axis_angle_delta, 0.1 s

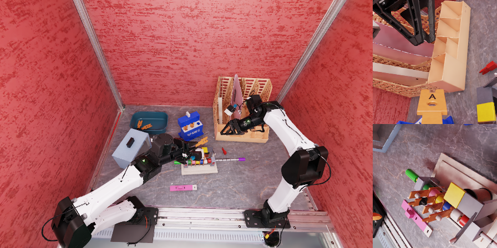R 333 -111 238, 0 72 -70, 44 -63 -65, 50. L 238 42 269, 53 -79 -31, -64 -13 -75, 15. Camera -135 86 872, 63 0 -77, 2 -100 2

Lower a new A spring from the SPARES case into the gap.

right position: -1.5 -2.5 -2.4; rotation: -0.59 -0.59 0.55 13.5; gripper: 5.0
left position: -0.6 -0.9 -1.4; rotation: 0.54 0.78 0.32 16.6; gripper: 0.0
